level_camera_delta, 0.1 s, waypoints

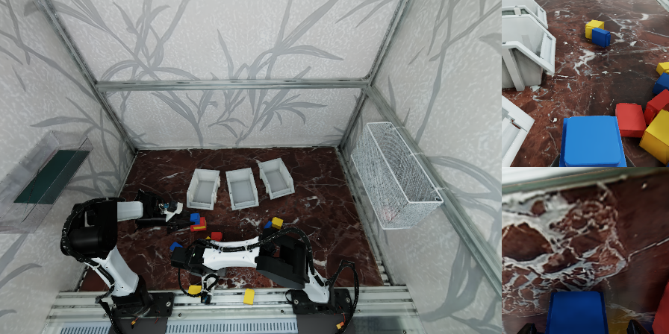R -136 857 231, 3 97 25, -99 -1 13, 57. L -244 807 388, 95 28 11, 11 -1 -99, 31. Camera 886, -1 78 63, 100 1 0

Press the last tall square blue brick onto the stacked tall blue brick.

R502500499500501499460 L500500500501500501469
